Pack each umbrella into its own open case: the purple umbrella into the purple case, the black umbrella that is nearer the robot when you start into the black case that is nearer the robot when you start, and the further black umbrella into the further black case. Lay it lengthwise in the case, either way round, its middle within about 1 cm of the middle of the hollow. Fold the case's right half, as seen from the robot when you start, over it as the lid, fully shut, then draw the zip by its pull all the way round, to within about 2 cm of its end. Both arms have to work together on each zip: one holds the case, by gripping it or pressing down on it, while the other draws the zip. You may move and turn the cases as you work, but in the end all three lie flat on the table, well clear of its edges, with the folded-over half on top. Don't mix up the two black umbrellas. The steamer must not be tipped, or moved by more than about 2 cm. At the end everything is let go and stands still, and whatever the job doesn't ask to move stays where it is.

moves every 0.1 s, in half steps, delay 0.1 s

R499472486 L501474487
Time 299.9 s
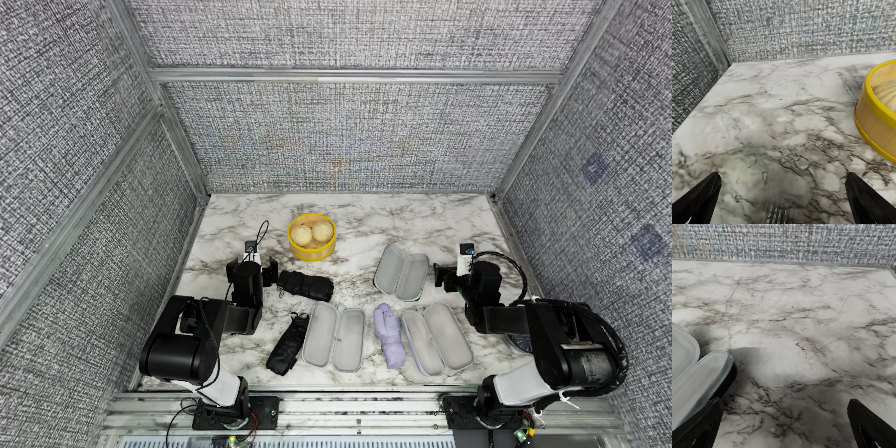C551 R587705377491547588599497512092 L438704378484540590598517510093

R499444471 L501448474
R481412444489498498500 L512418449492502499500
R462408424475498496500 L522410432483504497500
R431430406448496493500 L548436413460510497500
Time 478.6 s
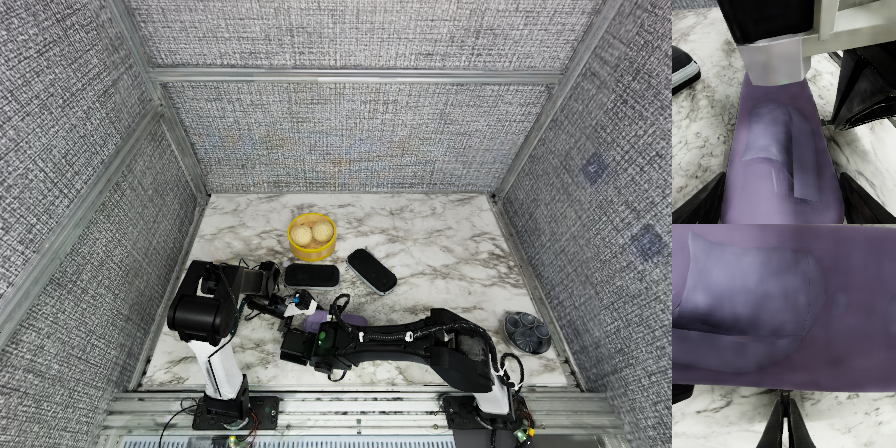C551 R497718313503596529600498494003 L487715330585547476471504404082

R498502511 L499504498496498505490
R499502508 L500504500494498505490
R499502508 L499504498494498505490
R500502507 L499504498494498505490
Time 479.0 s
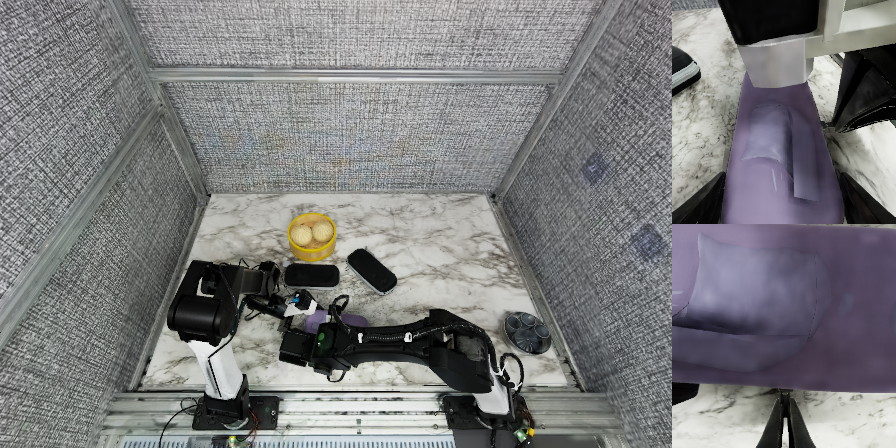C551 R497718314503595530600499494003 L487715330585547477471504404082

R502502506 L498504501496498505490
R502502506 L498504501495498504490
R505502506 L500504500495498504490
R504502505 L500504500494498505490
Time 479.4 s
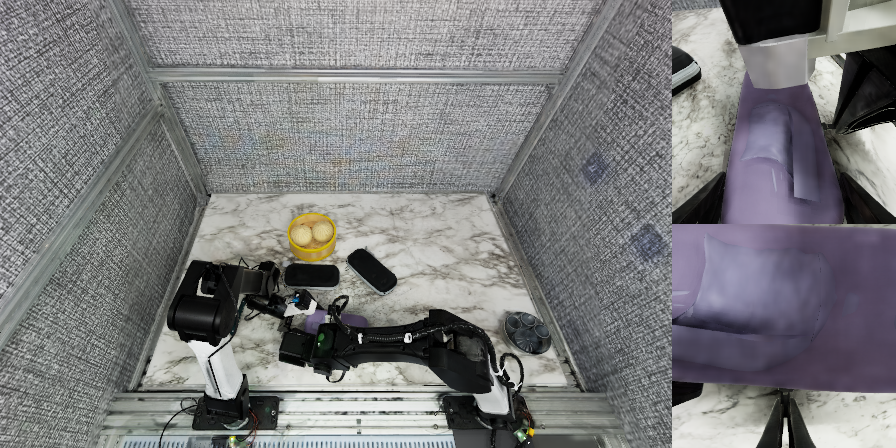C551 R496718314502595531600500494003 L487715330585547477471504404082

R507502502 L499504498494498505490
R507502502 L500504497494498505490
R507502502 L500504497494498505490
R507502502 L500506497494498505490
R503502500 L500504497494498505490
R498500501 L499502498494498505490
R498500501498500497517 L499502498494498505490
R498500501498500497517 L500502497494498505490
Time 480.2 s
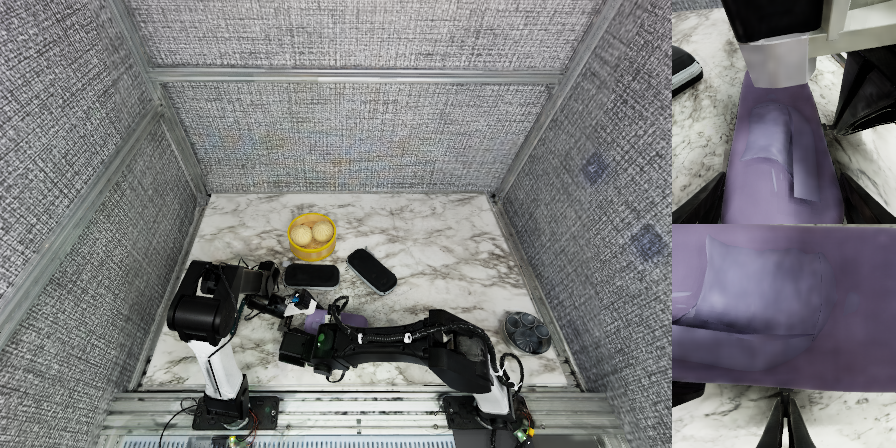C551 R496718315502595533600501494006 L487715330585547477472505404082

R500500500498500497514 L500502497494498505490
R503490488493498498500 L500502497494500505490
R502484479489496498500 L500502497494500505490
R502486476489496498500 L500502497494500505490
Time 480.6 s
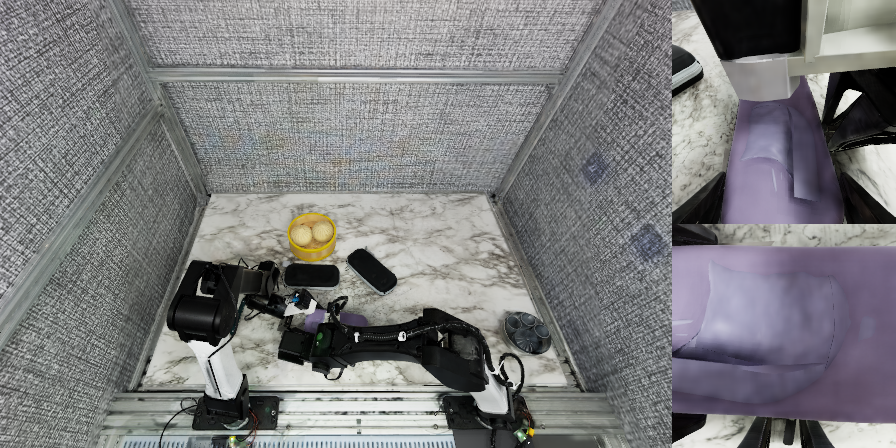C551 R495720318502593536600501492019 L487715330585547477472504404082

R502456466489496498500 L500502497494500505514
R502428456489496498500 L500502497494500505510
R517408453497480502500 L500502497494500505509
R535398447503462508500 L509482498492498493500
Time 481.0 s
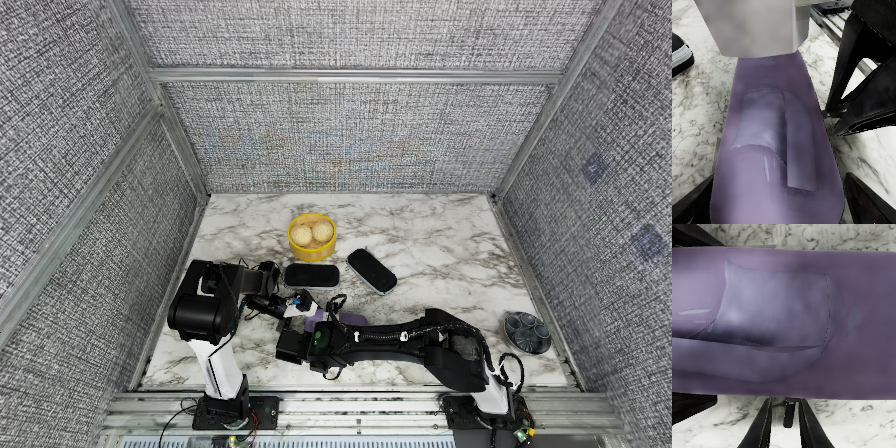C551 R494716316502594535600500493019 L485719330582553477470504405091

R552412462510446510500 L512478499491496492500
R551434482517438513500 L512476499491496492500
R539464509522432513540 L503448500493496490500
R525480521525426517540 L491420502496498491500
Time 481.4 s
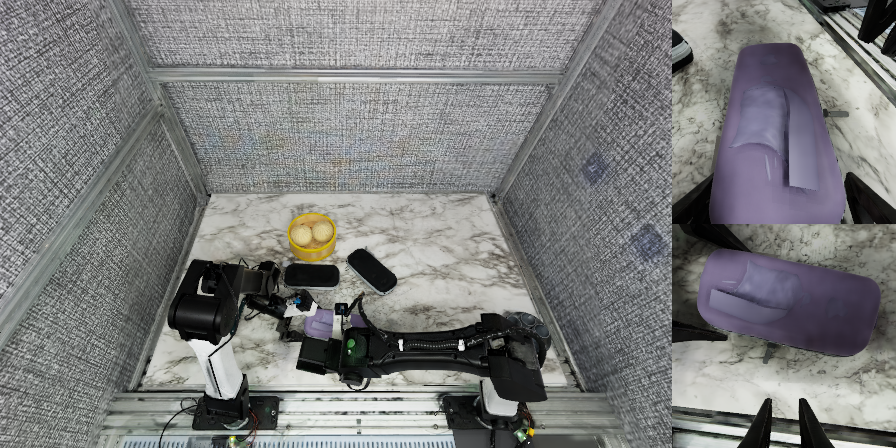C551 R503703310489592538599506516028 L485719330581553476471501404091

R515484531526424518540 L489408495496488495500
R507480537527422523534 L490408490496478498500
R502478533526418525525 L498434470489458508500
R496476528526414528509 L502464456477438517500
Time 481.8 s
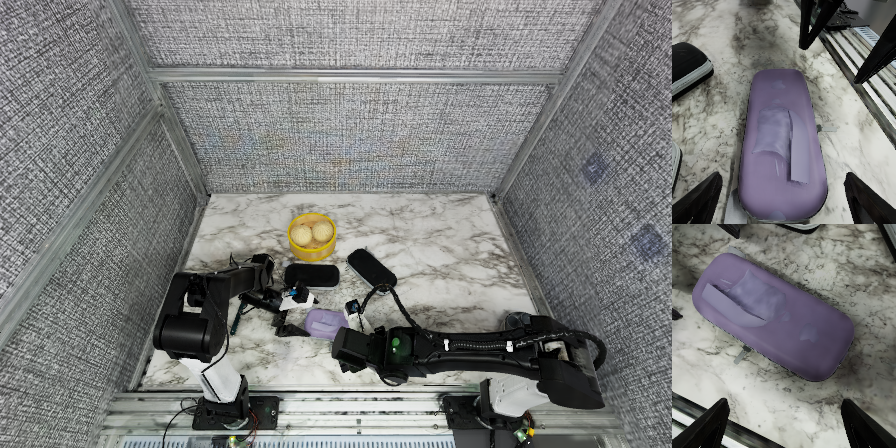C551 R512703316472587541588506546087 L483707330582554482478500402091

R493474525526412528500 L507484455474424522460
R490472520526410528500 L511488472475416523460
R489472515527408530500 L511488487476410525460
R491470512529406529500 L506488495475404526475
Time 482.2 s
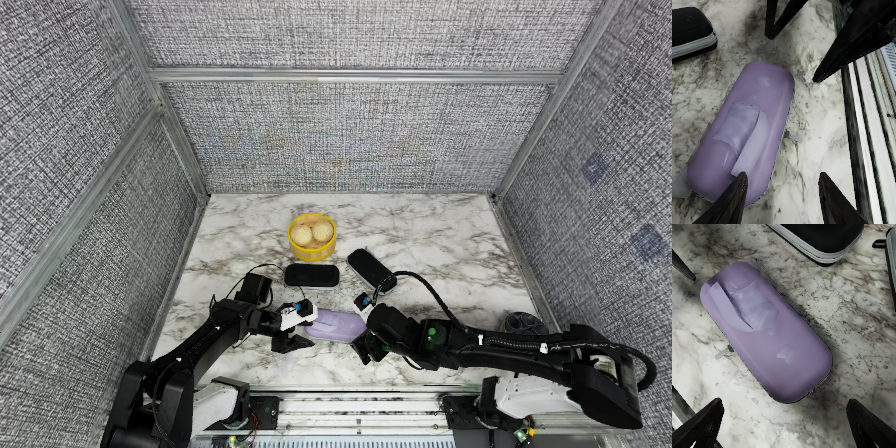C551 R518703324450579536565507575091 L484704316575566503515487402044

R493470508530404530500 L502492493473400525484
R492468503531402532500 L496496491473396527500
R481478494528412531500 L491504492471392529500
R469492485523422528500 L489504498475388531500
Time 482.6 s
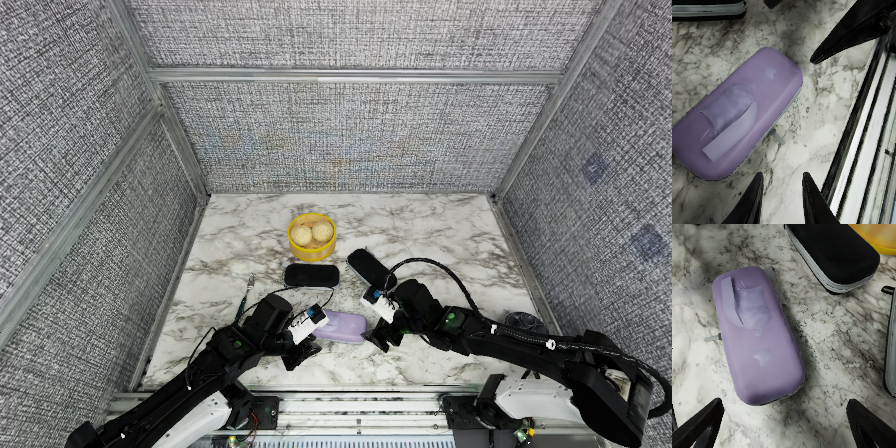C551 R522702331436572527541503591091 L487702309562577518547482413028

R452516475515440521500 L498494514483386527500
R444530474510456517500 L508488521491388524500
R453516477507472517500 L522492526494392519500
R466498480507480517500 L532494526496398518500
